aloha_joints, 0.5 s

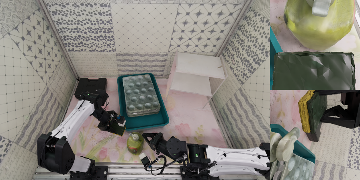R joints 82 54 33 1 27 -82, 128 3 228, 58 75 -32, 18 26 95, 2. L joints -15 82 70 -82 33 95, 189 158 183, -20 -53 -82, -94 33 1, 51. Camera -119 55 884, 64 0 -77, 0 -100 0
[-0.269, 1.426, 1.223, -1.423, 0.578, 1.657, 0.55, 1.424, 0.936, 0.575, 0.017, 0.468, -1.437, 0.03]

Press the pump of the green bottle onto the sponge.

[-0.390, 1.368, 1.061, -1.224, 0.577, 1.503, 0.50, 1.402, 1.122, 0.632, 0.156, 0.438, -1.442, 0.02]
